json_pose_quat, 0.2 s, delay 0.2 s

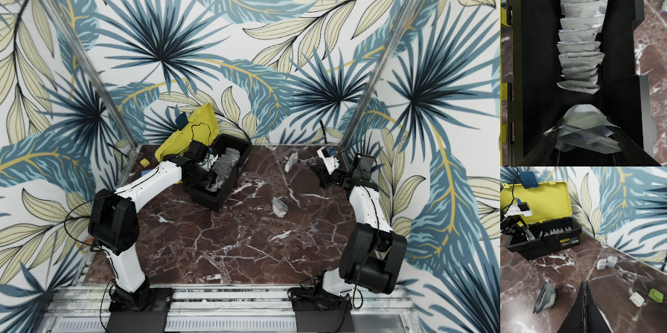R 401 -301 235, 69 62 -38, 67 -74 0, 0. L 419 109 136, 40 -20 -89, -44 -90 0, 57. Camera -118 -58 894, 62 -1 -78, -1 -100 0
{"right": {"position": [0.401, -0.301, 0.235], "rotation": [0.199, -0.776, -0.297, -0.520], "gripper": 0.000}, "left": {"position": [0.419, 0.109, 0.136], "rotation": [0.051, 0.948, -0.221, 0.224], "gripper": 0.057}}

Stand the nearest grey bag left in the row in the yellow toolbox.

{"right": {"rotation": [0.200, -0.776, -0.296, -0.520]}, "left": {"position": [0.426, 0.107, 0.118], "rotation": [0.054, 0.947, -0.211, 0.238], "gripper": 0.040}}
